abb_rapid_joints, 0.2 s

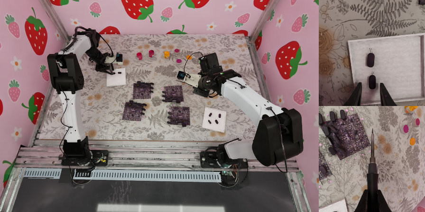R joints 22 77 53 -36 3 -54, 311 -193 126, 50 16 -85, 84 -33 44, 15. L joints 0 139 119 -69 20 88, 470 251 25, 1 -34 -94, -100 -3 0, 27. Camera -168 -40 832, 46 2 -89, 2 -100 -2
T_ROB_R: MoveAbsJ [21.7,76.5,53.2,-35.6,2.5,-53.7], vmax, fine, tool0;
T_ROB_R: g_MoveTo 15.0;
T_ROB_L: MoveAbsJ [0.1,139.3,119.0,-69.0,19.8,88.4], vmax, fine, tool0;
T_ROB_L: g_MoveTo 26.8;

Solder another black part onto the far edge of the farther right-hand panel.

T_ROB_R: g_MoveTo 0.0;
T_ROB_L: MoveAbsJ [-0.1,139.6,118.3,-68.4,19.8,87.5], vmax, fine, tool0;
T_ROB_L: g_MoveTo 27.1;
